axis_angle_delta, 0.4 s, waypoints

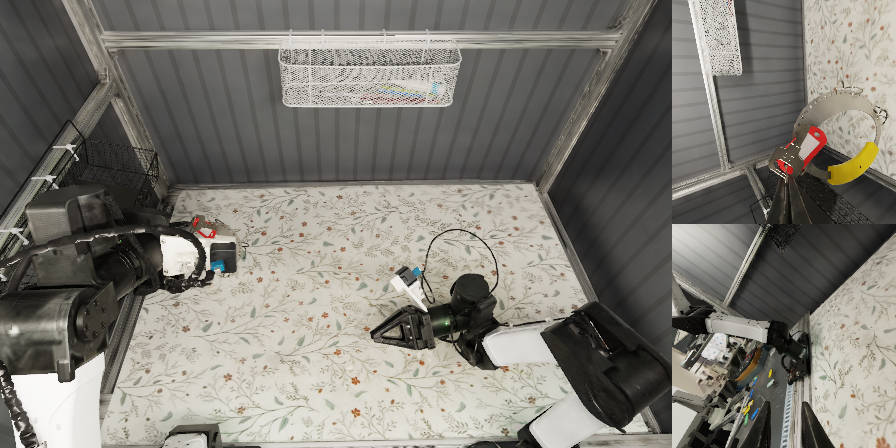R 187 -22 174, -22 98 -1, 60 13 -79, 23. L 241 276 440, 84 -20 -51, -50 8 -86, 2. Camera -121 56 884, 63 0 -77, -2 -100 -1

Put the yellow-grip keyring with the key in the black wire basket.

right position: 0.0 0.0 0.0; gripper: 2.4
left position: 1.5 6.0 7.6; rotation: -0.26 -0.69 0.68 24.2; gripper: 0.0
